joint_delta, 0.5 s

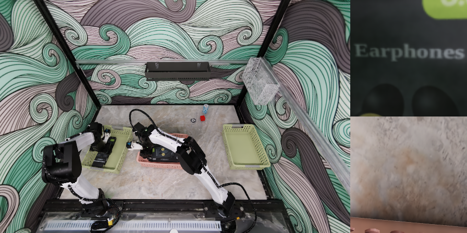R joints 53 137 117 -58 -10 -37, 290 124 45, 0 29 -96, 100 1 0, 52. L joints 13 98 55 -35 -7 21, 317 392 25, 18 16 -97, -12 -98 -18, 81. Camera -133 -66 883, 65 1 -76, 0 -100 -1

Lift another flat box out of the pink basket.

R500495499500500500532 L500500500500500500499
